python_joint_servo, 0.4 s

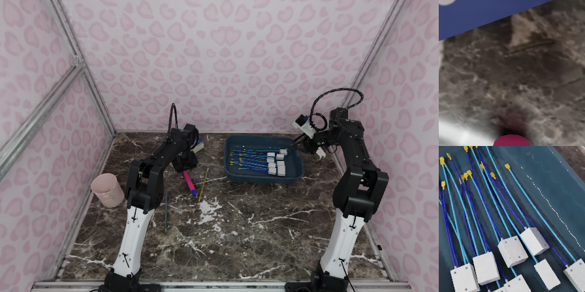R joints -14 124 119 -64 -42 -59, 509 -306 186, 41 61 -68, 82 -57 -2, 33. L joints -19 139 124 -69 -4 -42, 476 159 36, 10 3 -99, 40 -91 1, 40. Camera -133 39 890, 66 -3 -75, -2 -100 3
right.servo_j([-0.243, 2.165, 2.083, -1.108, -0.741, -1.037])
right.gripper.move(0.033)
left.servo_j([-0.328, 2.423, 2.160, -1.202, -0.071, -0.725])
left.gripper.move(0.040)

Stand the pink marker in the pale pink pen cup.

right.gripper.move(0.032)
left.servo_j([-0.328, 2.461, 2.144, -1.189, -0.064, -0.713])
left.gripper.move(0.041)
